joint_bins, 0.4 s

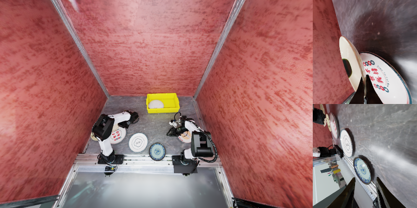R joints -1 84 44 -60 -48 -17, 184 -183 100, -12 74 -67, 16 -65 -74, 38. L joints -27 108 66 -67 -43 -27, 280 290 76, 9 72 -69, -12 -68 -73, 5. Camera -129 -65 924, 63 0 -78, 1 -100 1

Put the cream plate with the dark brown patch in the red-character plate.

137 104 99 129 129 128 90 101 123 121 108 143 95 0
